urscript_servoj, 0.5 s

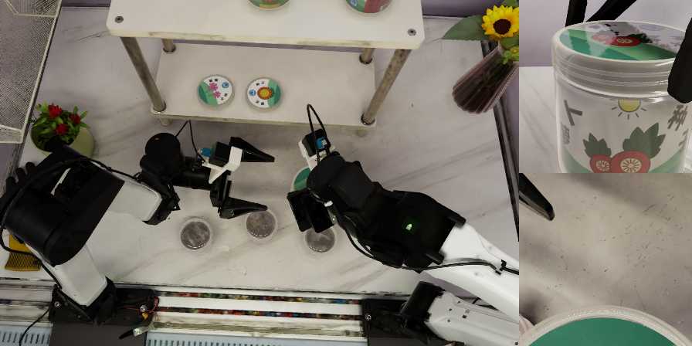R joints 55 62 55 -47 16 20, 201 -91 196, 54 31 -78, 50 -87 0, 83. L joints -30 105 28 76 66 0, 219 -3 153, -11 -99 0, -99 11 2, 91. Camera -41 -5 868, 36 1 -93, 4 -100 0
servoj([0.9605, 1.0883, 0.9650, -0.8155, 0.2790, 0.3518]) # right
rq_move(26) # right
servoj([-0.5294, 1.8374, 0.4941, 1.3208, 1.1515, 0.0002]) # left
rq_move(4) # left

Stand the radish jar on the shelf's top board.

servoj([0.9605, 1.0883, 0.9650, -0.8112, 0.2790, 0.3518]) # right
rq_move(137) # right
servoj([-0.7593, 1.9279, 0.6361, 1.2579, 0.9174, 0.0052]) # left
rq_move(0) # left
